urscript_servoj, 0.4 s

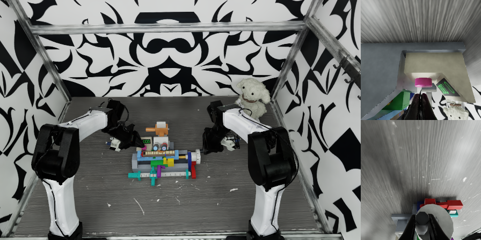R joints 15 112 84 -59 -16 105, 354 -160 78, -2 28 -96, -100 -3 1, 16. L joints -11 120 87 -47 38 -105, 390 118 70, -2 -62 -78, 100 -2 -1, 0. Camera -130 -47 861, 64 -1 -77, -1 -100 0
servoj([0.2654, 1.9490, 1.4673, -1.0362, -0.2815, 1.8239]) # right
rq_move(211) # right
servoj([-0.1868, 2.0867, 1.5138, -0.8163, 0.6561, -1.8331]) # left
rq_move(255) # left

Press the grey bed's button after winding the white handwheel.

rq_move(224) # right
servoj([-0.1870, 2.0834, 1.5147, -0.8018, 0.6670, -1.8364]) # left
